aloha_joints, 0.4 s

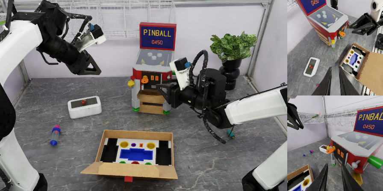R joints 29 75 30 40 -17 0, 329 -68 223, 70 71 -8, 71 -70 -3, 33. L joints -11 84 92 -65 33 40, 322 146 293, 33 -62 -71, -88 -47 0, 15. Camera -357 22 678, 81 -3 -58, -4 -100 0
[-0.191, 1.468, 1.610, -1.132, 0.583, 0.703, 0.16, 0.513, 1.306, 0.525, 0.703, -0.299, 0.007, 0.36]

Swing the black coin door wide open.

[-0.191, 1.468, 1.610, -1.132, 0.583, 0.703, 0.17, 0.247, 1.334, 0.726, 0.273, -0.954, -0.284, 0.35]
